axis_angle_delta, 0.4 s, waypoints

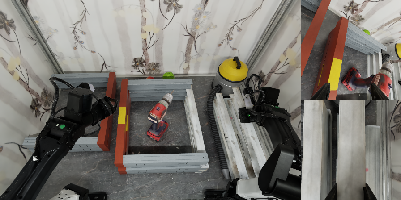R 340 -428 135, 49 -12 -86, 1 -99 14, 34. L 319 177 271, 71 -36 -60, 11 -78 61, 60. Camera -81 20 876, 57 -1 -82, -2 -100 -1

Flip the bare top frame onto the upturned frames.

right position: -1.3 0.8 0.1; rotation: 0.73 0.31 0.61 2.7; gripper: 5.4
left position: -0.4 2.3 11.3; rotation: -0.82 -0.53 0.20 30.8; gripper: 6.2
